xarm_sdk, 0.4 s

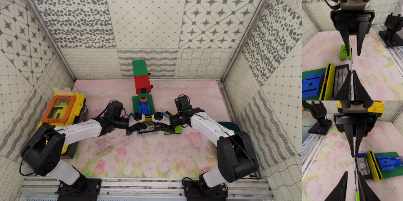R 261 -67 153, -1 82 -57, 100 6 8, 24. L 263 -4 147, 8 -90 -42, -99 -4 -10, 5. Camera -120 -50 883, 60 2 -80, 2 -100 0
right.set_servo_cartesian([260.8, -66.9, 152.9, 172.3, -55.2, 99.8])
right.set_gripper_position(222)
left.set_servo_cartesian([262.8, -3.5, 147.2, -167.1, -64.5, -99.3])
left.set_gripper_position(50)

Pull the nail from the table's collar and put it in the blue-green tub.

right.set_servo_cartesian([266.3, -67.1, 150.3, 171.5, -54.2, 99.5])
right.set_gripper_position(196)
left.set_servo_cartesian([262.9, -3.4, 147.4, -167.0, -64.5, -99.4])
left.set_gripper_position(0)
